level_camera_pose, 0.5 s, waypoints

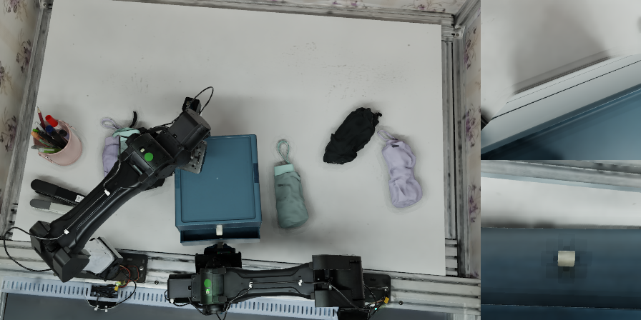R -46 1350 144, 1 82 57, -100 3 -3, 13. L -107 1219 348, 21 92 33, 95 -12 -29, 3. Camera 1455, 0 97 26, 100 0 0
R489837286501582557400503497013 L473805337521592533595488471003

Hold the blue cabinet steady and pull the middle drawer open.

R488836267499582557400501496000 L474811333520596520594487469002
